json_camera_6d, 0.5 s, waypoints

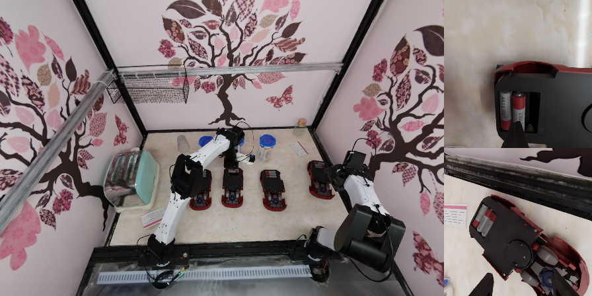R 513 137 827, 28 15 95, 37 90 -25, 55. L 59 102 928, 18 63 76, -7 78 -62, 0. Camera 860, -3 -65 -76
{"right": {"position": [0.513, 0.137, 0.827], "rotation": [0.887, -0.417, -0.198, 0.366, 0.896, -0.250], "gripper": 0.055}, "left": {"position": [0.059, 0.102, 0.928], "rotation": [0.980, -0.057, -0.189, -0.075, 0.778, -0.623], "gripper": 0.000}}

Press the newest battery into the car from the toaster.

{"right": {"position": [0.513, 0.137, 0.827], "rotation": [0.887, -0.418, -0.198, 0.367, 0.896, -0.250], "gripper": 0.055}, "left": {"position": [0.057, 0.136, 0.957], "rotation": [0.982, -0.043, -0.182, -0.084, 0.767, -0.636], "gripper": 0.000}}
